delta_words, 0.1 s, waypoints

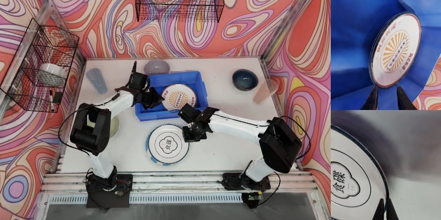R 102 844 299, -18 98 0, 97 18 13, 3. L -33 809 492, 62 73 28, 64 -68 36, 27. Camera 896, -1 88 48, 100 1 0

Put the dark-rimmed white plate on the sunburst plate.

R down 1 near 1 tipaway 0 close 1 L up 66 near 17 tipaway 4 cw 2 tipright 4 open 1
